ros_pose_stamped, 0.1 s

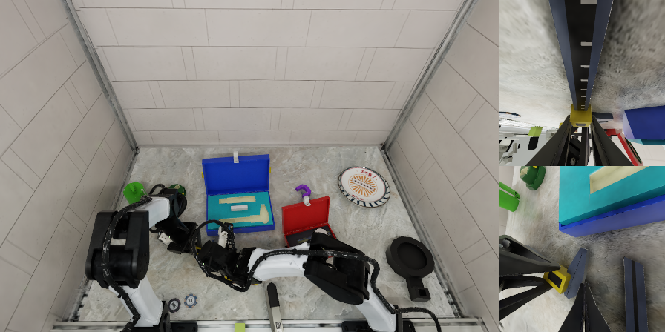R 229 177 15, 50 43 -75, 5 -88 -47, 0. L 246 234 25, -14 -40 -91, 95 -33 0, 26. Camera -122 66 886, 65 -1 -76, -1 -100 1
right_pose: {position: {x: 0.2291, y: 0.1770, z: 0.0145}, orientation: {x: -0.935, y: 0.039, z: -0.260, w: 0.239}}
right_gripper: {position: 0.0000}
left_pose: {position: {x: 0.2461, y: 0.2342, z: 0.0251}, orientation: {x: 0.795, y: 0.566, z: -0.176, w: 0.126}}
left_gripper: {position: 0.0258}

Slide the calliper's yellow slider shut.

right_pose: {position: {x: 0.2282, y: 0.1778, z: 0.0183}, orientation: {x: -0.933, y: 0.039, z: -0.261, w: 0.243}}
left_pose: {position: {x: 0.2460, y: 0.2341, z: 0.0251}, orientation: {x: 0.795, y: 0.566, z: -0.175, w: 0.126}}
left_gripper: {position: 0.0156}
